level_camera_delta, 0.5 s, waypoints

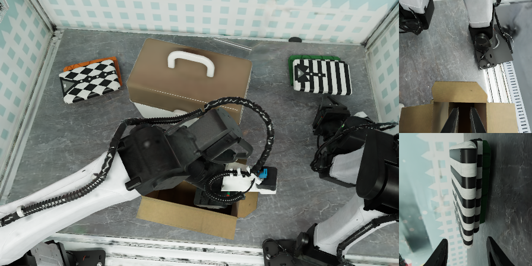R 377 726 408, 6 26 96, -4 97 -25, 39. L 81 550 109, 63 76 -16, -20 -3 -98, 15. Camera 807, 1 92 39, 100 -1 0

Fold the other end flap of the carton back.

R503493501503502497501 L403488522455453507509
